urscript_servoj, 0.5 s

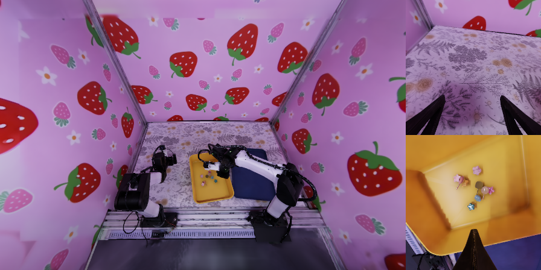R joints 47 99 78 -63 -7 -33, 221 -45 110, 0 17 -99, 98 -18 -3, 0. L joints 0 89 24 34 -1 -4, 383 305 64, 86 1 -51, 5 -100 7, 93. Camera -105 60 889, 63 0 -78, -1 -100 0
servoj([0.8273, 1.7316, 1.3670, -1.0919, -0.1215, -0.5705]) # right
rq_move(255) # right
servoj([0.0036, 1.5467, 0.4267, 0.5906, -0.0166, -0.0775]) # left
rq_move(0) # left

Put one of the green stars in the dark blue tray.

servoj([0.9445, 1.6361, 1.0392, -0.7191, 0.0107, 0.0976]) # right
rq_move(167) # right
